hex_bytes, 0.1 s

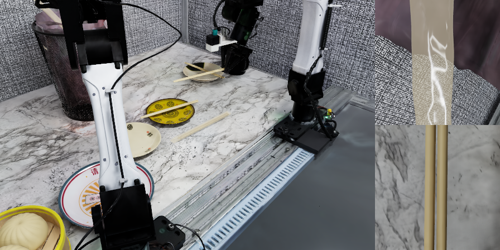R 127 429 953, -36 91 -22, -51 0 86, 9. L -362 186 811, -82 47 33, -6 50 -86, 14. Camera 516, 0 57 82, 100 0 0

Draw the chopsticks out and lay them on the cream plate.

800800800800800800FFF8AF80784A7D97F883EEAE
